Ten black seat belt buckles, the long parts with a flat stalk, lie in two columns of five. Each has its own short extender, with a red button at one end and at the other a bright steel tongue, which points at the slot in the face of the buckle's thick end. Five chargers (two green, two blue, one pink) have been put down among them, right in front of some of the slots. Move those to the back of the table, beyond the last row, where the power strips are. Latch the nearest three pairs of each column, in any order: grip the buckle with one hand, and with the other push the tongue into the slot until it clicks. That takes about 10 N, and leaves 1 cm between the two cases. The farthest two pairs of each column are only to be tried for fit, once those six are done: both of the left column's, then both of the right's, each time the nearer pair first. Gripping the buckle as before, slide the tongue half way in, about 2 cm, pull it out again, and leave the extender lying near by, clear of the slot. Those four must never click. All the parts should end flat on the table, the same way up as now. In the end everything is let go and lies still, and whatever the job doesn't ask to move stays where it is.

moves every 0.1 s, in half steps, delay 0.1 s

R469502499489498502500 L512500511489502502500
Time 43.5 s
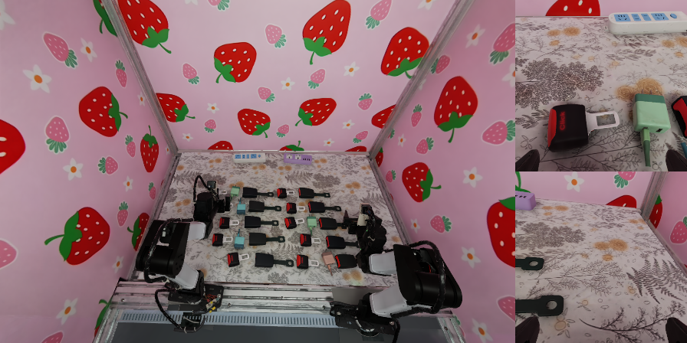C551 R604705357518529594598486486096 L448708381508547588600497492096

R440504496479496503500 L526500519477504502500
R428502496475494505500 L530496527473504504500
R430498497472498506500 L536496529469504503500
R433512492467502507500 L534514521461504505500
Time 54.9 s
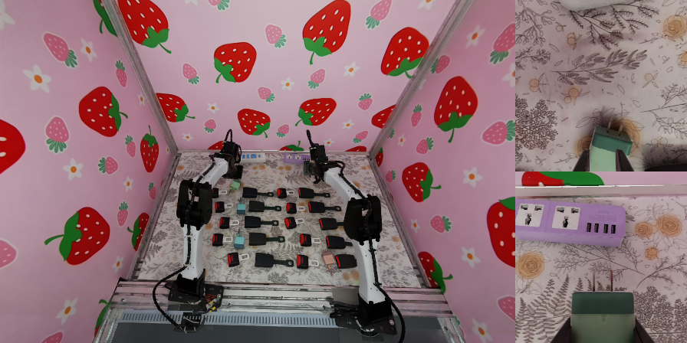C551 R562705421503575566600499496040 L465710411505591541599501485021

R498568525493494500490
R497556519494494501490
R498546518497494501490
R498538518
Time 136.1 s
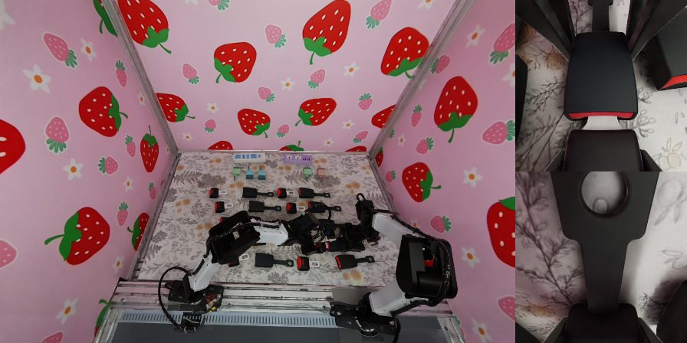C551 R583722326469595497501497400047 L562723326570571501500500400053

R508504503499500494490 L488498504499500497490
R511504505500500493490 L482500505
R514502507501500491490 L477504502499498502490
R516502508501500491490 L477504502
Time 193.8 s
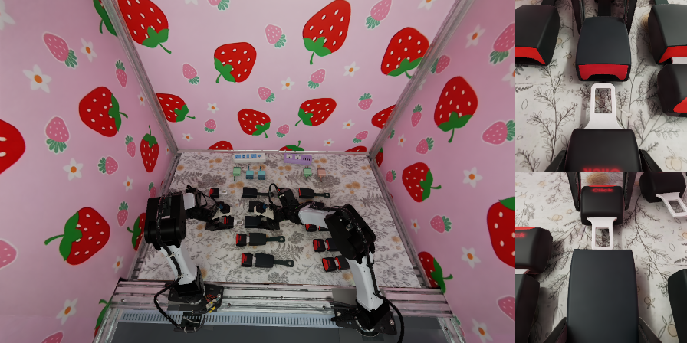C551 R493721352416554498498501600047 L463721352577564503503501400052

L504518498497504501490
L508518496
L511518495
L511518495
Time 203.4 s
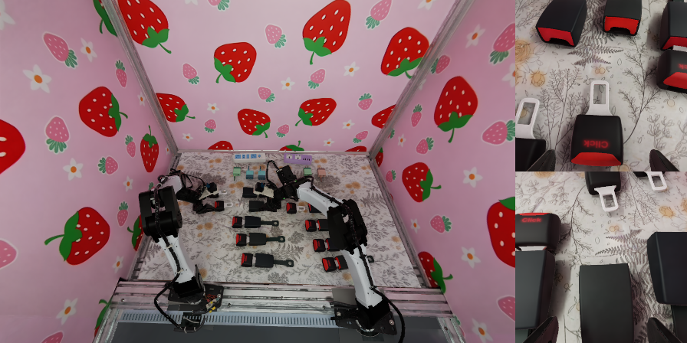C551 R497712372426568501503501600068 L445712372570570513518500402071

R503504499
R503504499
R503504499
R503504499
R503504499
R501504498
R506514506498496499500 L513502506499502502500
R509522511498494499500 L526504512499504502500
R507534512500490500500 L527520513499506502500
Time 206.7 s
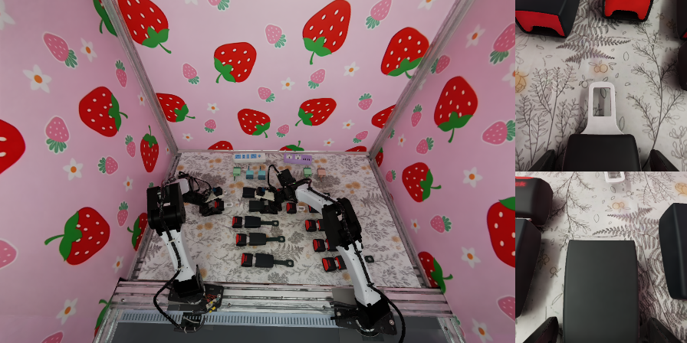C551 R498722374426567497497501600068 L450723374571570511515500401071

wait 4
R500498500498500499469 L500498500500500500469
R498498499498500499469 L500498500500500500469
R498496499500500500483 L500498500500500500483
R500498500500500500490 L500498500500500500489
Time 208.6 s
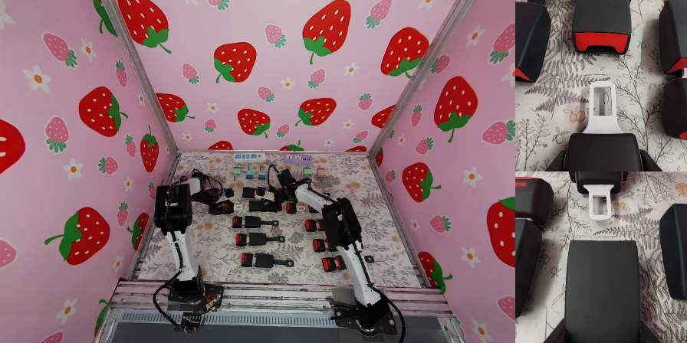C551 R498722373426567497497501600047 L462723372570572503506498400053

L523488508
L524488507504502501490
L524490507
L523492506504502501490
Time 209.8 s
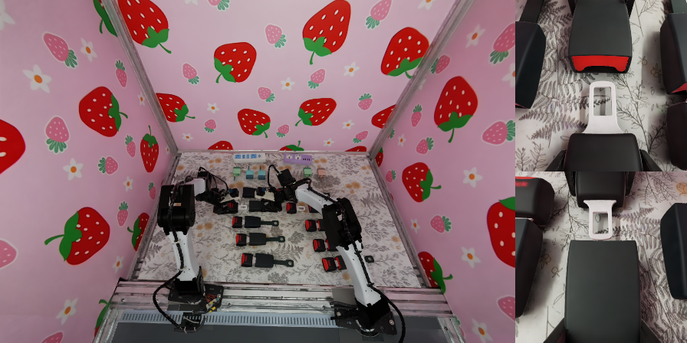C551 R498722373426567497497501600047 L467723372569572502504499400053

L502492504
L501492503
L501492503
L501494503
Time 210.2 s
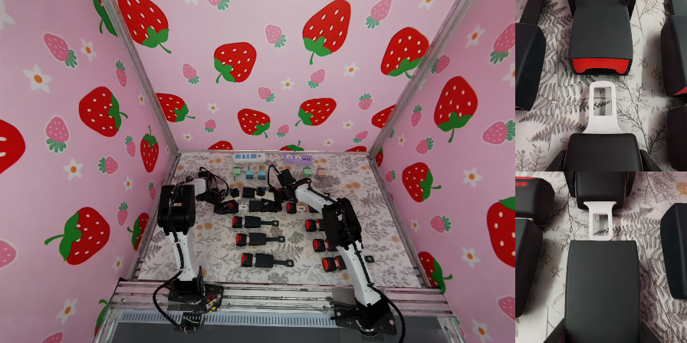C551 R498722373426567497497501600047 L467723372569572502504499400053

L501496503
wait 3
R498504496498500499490 L501500503501502498490
R496510492497500498490 L501502506501504498490
R497516491496500495490 L503508502500504500490
R498522489496502495490 L507514500497504501490
R502526487494502494490 L510516499
R503532485493502493490 L513516499
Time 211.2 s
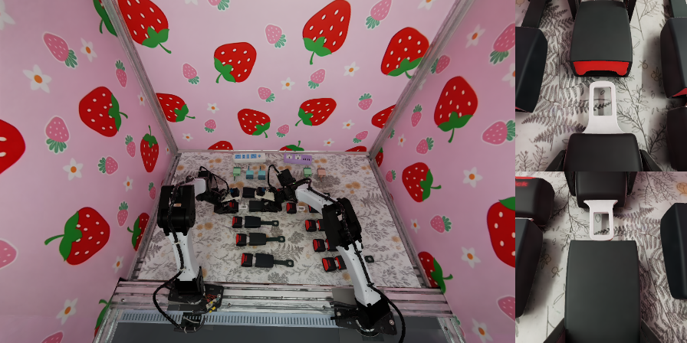C551 R498722373426567496497502600047 L468722372569572503504500400053

R503532485493502493490 L512516501
R503532485493502493490 L513516502
R501532484493502493490 L513516502
R503532485493502493490 L516516501
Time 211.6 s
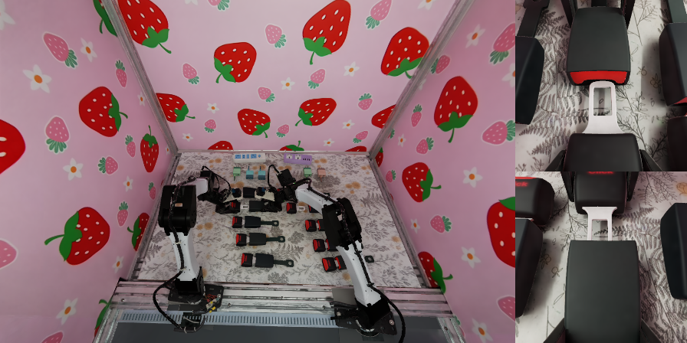C551 R498722373426567496497502600047 L470722372569572502502501400053

R502532487493502493490 L516514501496500499490
R503532485494502491490 L518512502496498495490
R503530485494500491490 L513512502496498495490
R504530486496500492490 L516510501496498495490
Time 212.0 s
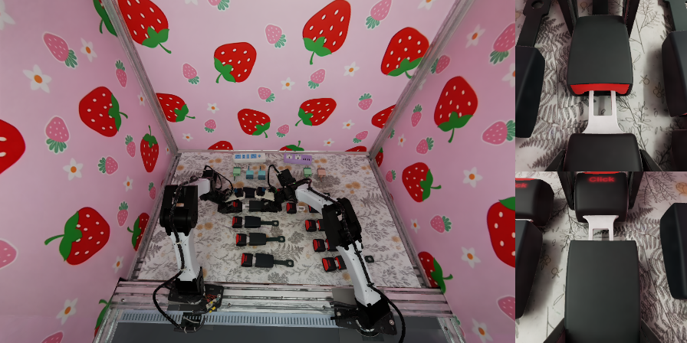C551 R498722373426567497497502600047 L472722373569572503502502400053

R504530486494500491490 L518508498494500494490
R504530486494500491490 L523506498494500494490
R504530486494500491490 L518506498496500492490
R504530486494500491490 L518506498497500493490
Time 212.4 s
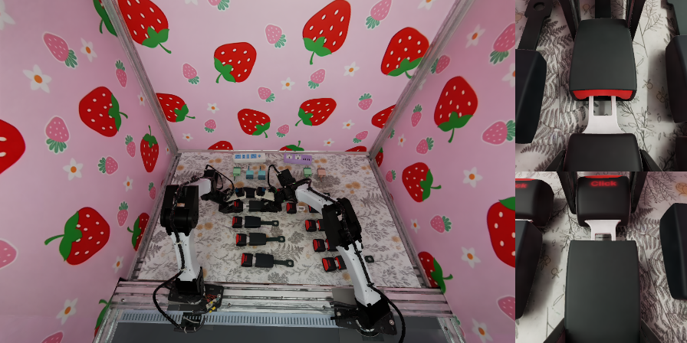C551 R498722373426567497497502600047 L473722373569572503503501400053

R503528488496500492490 L516506498497500493490
R503528488496500492490 L514504497496500492490
R504530486496500492490 L511504498497500493490
R504530486494500491490 L511504498497500493490
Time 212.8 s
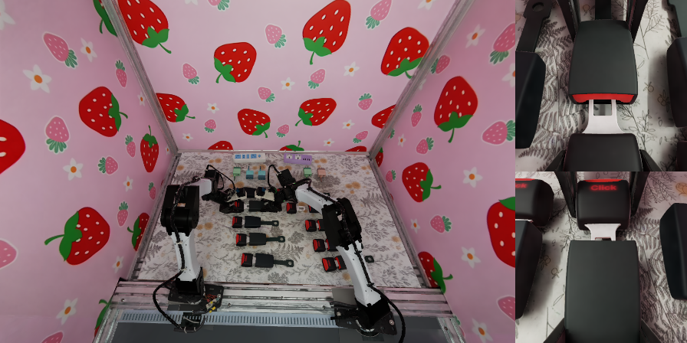C551 R498722373426567497497502600047 L474722373569573503503501400053

R504528486494500491490 L511504498497500493490
R504528486494500491490 L509502497497502493490
R503528488496500492490 L509502497497502493490
R503528488496500492490 L509502497497502493490
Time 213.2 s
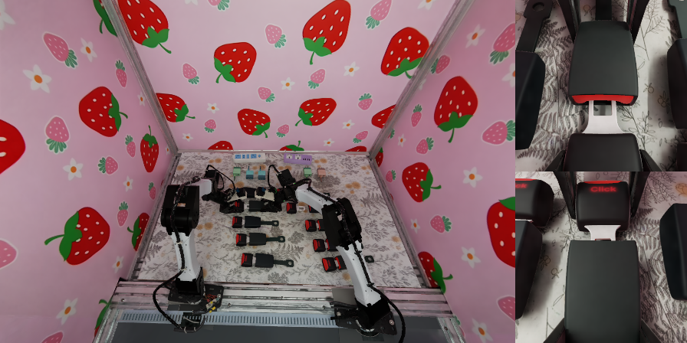C551 R498722373426567497497502600047 L474723373569572503503501400053

R503528488496500492490 L508502498499502494490
R504530486494500491490 L506500499
R504528486494500491490 L504500498
R504528486494500491490
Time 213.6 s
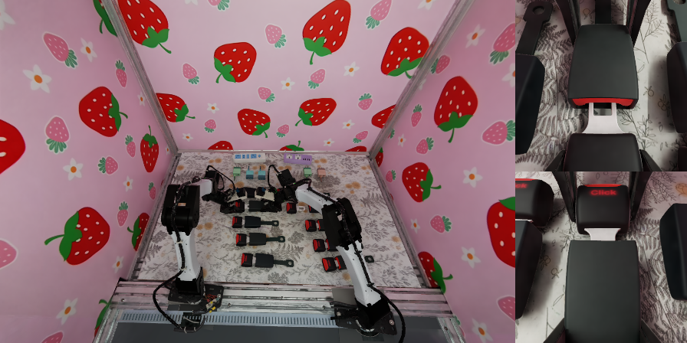C551 R498722373426567497497502600047 L475723373571571502503500400053

R503528488494500491490
R503528488496500492490
R503528488496500492490
R503528488496500492490
R504528486494500491490
R504530486494500491490
R507524490496500492490 L484496499
R507522493497502493490 L466490501
R507522493497500493490 L466490501
R508520496497500493490 L456492502
R509516497497502493490 L448492502
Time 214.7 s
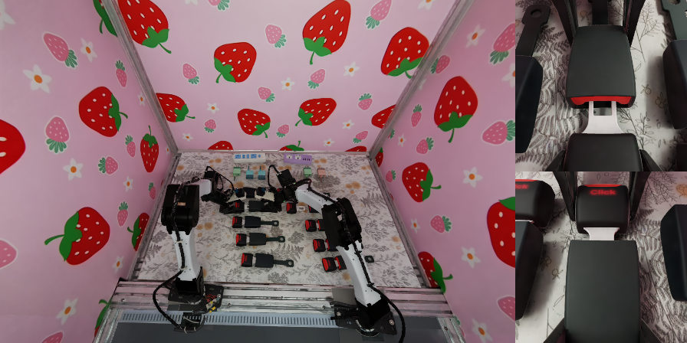C551 R498722373426567496497502600047 L474723373572569502501501400053

R510516499497502493490 L443494503
R512514501497502493490 L450494503498496506490
R512514501497502493490 L453498505497498508490
R511512502499502494490 L452498507499498509490
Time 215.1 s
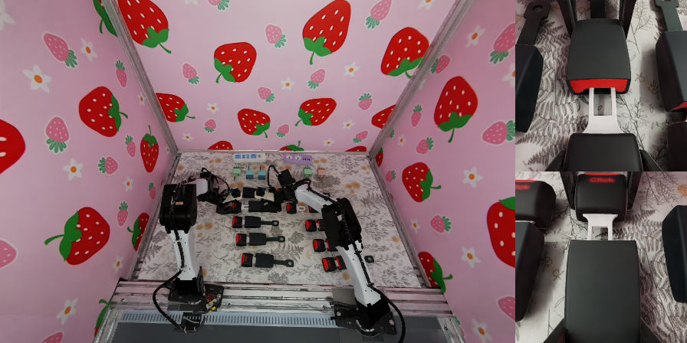C551 R498722373426567496497502600047 L471722372574567501501500400053

R511510505 L450500507501496510490
R511510505 L447500508501496510490
R511508505 L447502508499496512490
R511508505 L450504507498496513490
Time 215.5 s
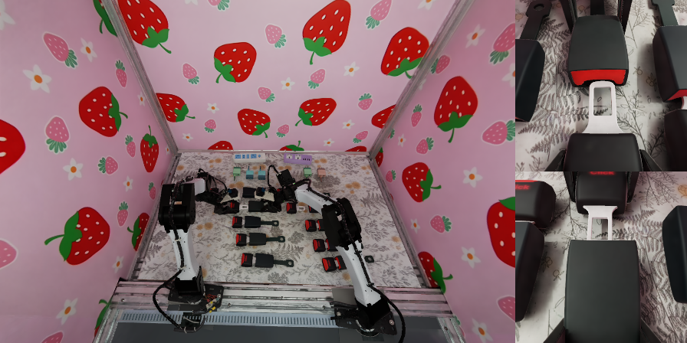C551 R498722373426567496497502600047 L468722372575566501500501400053

R511508505 L456506504498496513490
R511506505 L462508503498496513490
R511508505 L464508503497496515490
R511508505 L464508503497496515490
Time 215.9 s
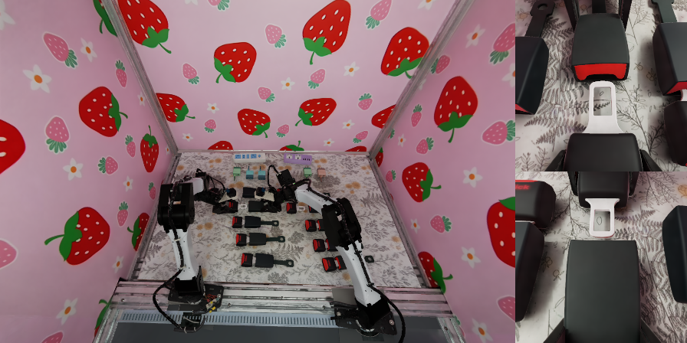C551 R498722373426567496497502600047 L467722372576565501500502400053

R510506507 L463508504497496515490
R509506504 L466508504497496515490
R506506502 L473510504498498513490
R506506502 L484512499497500512490
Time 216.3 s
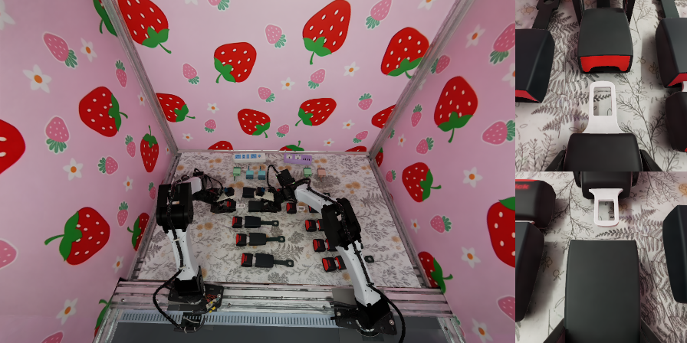C551 R498722373426567496497502600047 L464721373575566502502501400053

R504506501 L491510496499500509490
R504506501 L494506498
R504506501 L498504499
R504506501
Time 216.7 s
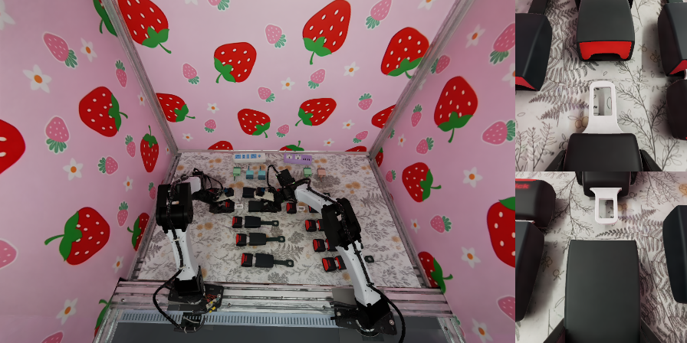C551 R498722373426567496496502600047 L462723373572570502502500400053

R504506501
R504506501
R504506501
R504504501
R504504501
R504504501
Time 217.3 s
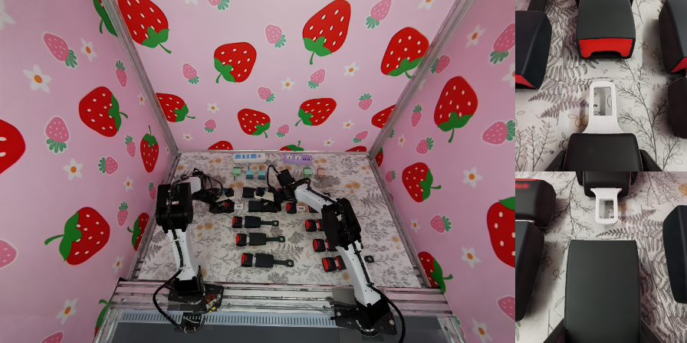C551 R498722373426567496496502600047 L462723373571570502502501400053

R504504501
R504504501
R504504501
R504504501
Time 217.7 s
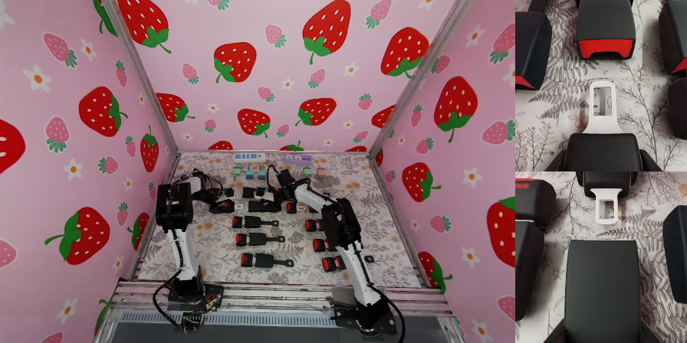C551 R498722373426567496496502600047 L462723373572570502502501400053

R503500499500500500528 L501498498500500500526
R501496498500500500528 L499498497499500502526
R495448504501498503518 L495456504499500502518
R489408512 L488412511
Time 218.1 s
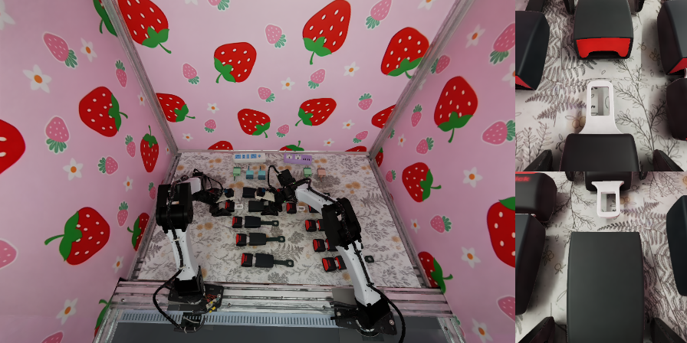C551 R499723372428569495497504600073 L463723372572570501502500400077

R479384532503502509500 L462394532502498501500
R463364548509500523500 L438392550504496501500
R450382558512500529500 L422430549
R443410556508498532500 L421470539493498500500
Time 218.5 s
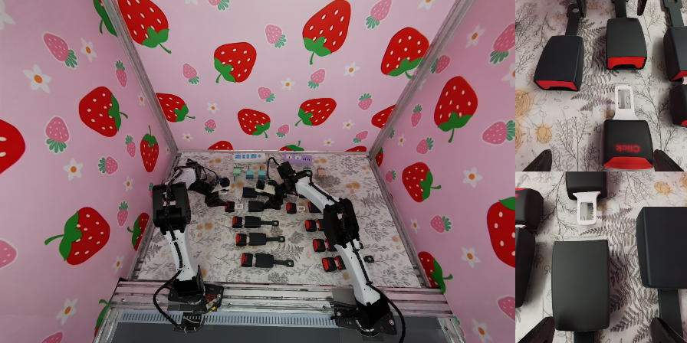C551 R500713381430571499502503600073 L455706382571570509506507400077

R445434540504496529500 L441508521486500500500
R446446531507494533489 L447524515484502499494
R451444520509492537490 L451518516488502499494
R448430523515492539494 L451510523493502500500
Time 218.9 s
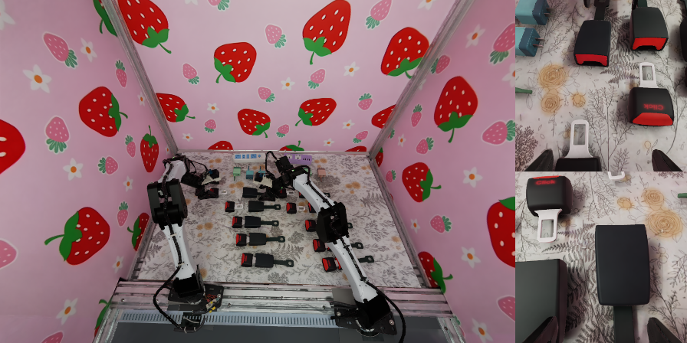C551 R497718387428570500505505600063 L445707388572569508508503400072

R444418530523492542500 L456510519494502501500
R446418527523492542500 L467518509492502502500
R449420519521490538500 L477526502492502502500
R453422512517490536500 L482528498492502502500
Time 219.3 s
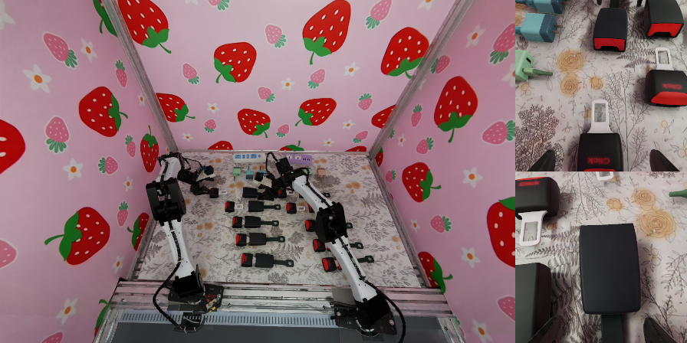C551 R496720390425566503507504600063 L440707392572569509509503400072

R453416512518490534500 L483528501494502501500
R455420511517488533500 L481526504
R457426507515488532500 L481526504
R458430506514488529500 L481528504
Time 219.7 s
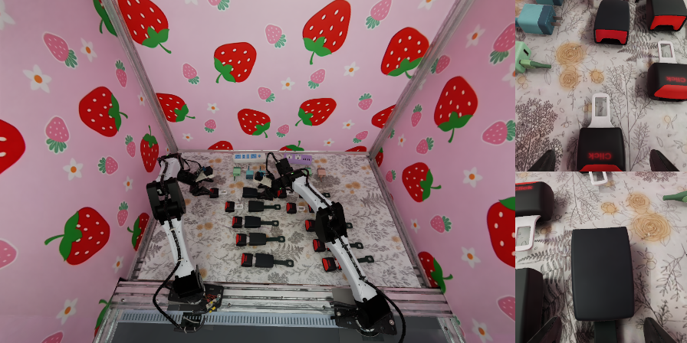C551 R495720392423564504508504600063 L439709392572569508510502400072

R461426505514488529500 L484524502
R460418507517488528500 L487520501
R460412507519488529500 L489516498
R461408505519488529500 L491514499
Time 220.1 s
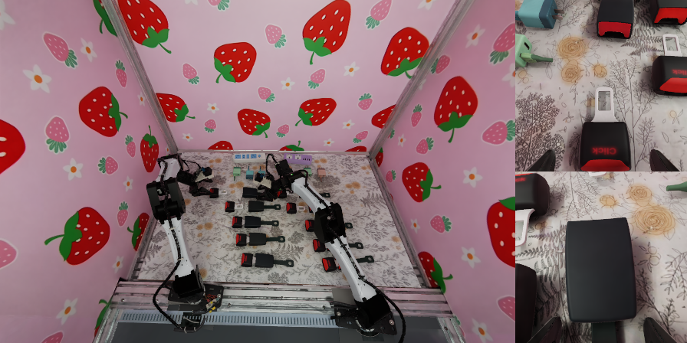C551 R495723392423564503509506599063 L438711393572569508510502400072

R459408504519488529500 L492514497
R460408502517488528500 L492514497
R463410502517488526500 L493512496
R470416502516490523500 L496508495
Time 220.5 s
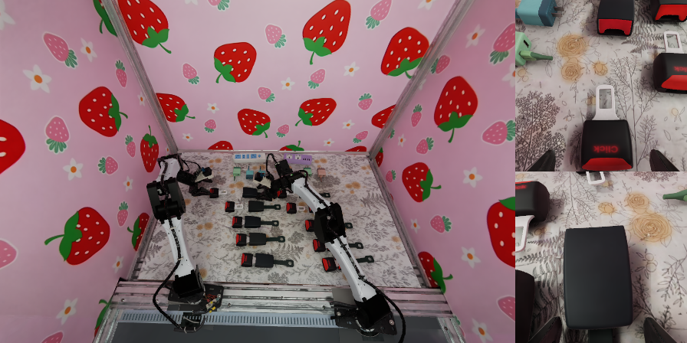C551 R493721393420560503507504600063 L437712393571570507509501400072

R477424502514492519500 L497502498
R483438501513494513500
R488462499507496507500
R495496497
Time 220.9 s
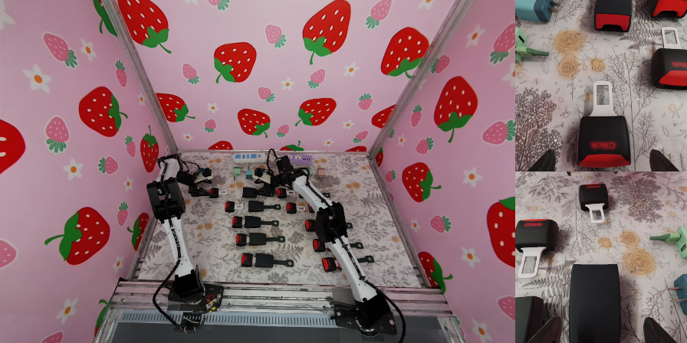C551 R490711394415552505504498600063 L436713393571570506508500400072

R499520494
R502526497496500495500
R504526498496502495500
R504524498496502495500
